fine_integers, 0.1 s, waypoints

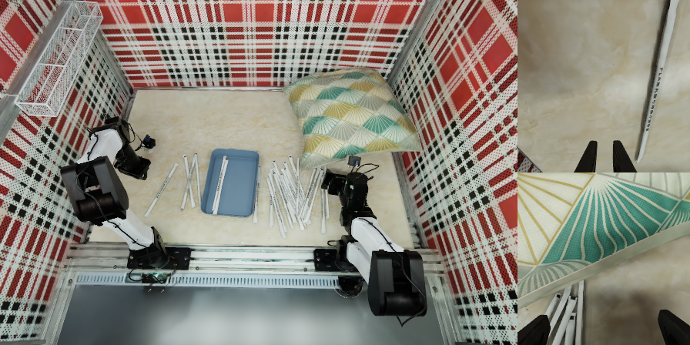R 285 -310 74, 88 -4 -48, -10 -99 -9, 87. L 271 396 71, -2 0 -100, -35 -94 1, 13. Camera -186 -32 944, 48 1 -88, 1 -100 -1
28533,-30968,7379,-26660,2062,-15916,8700,27051,39580,7126,30894,-5558,-233,1260

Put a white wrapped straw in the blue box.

28538,-30967,7387,-26657,2062,-15919,8700,26108,36125,6157,30934,-5569,-91,2382
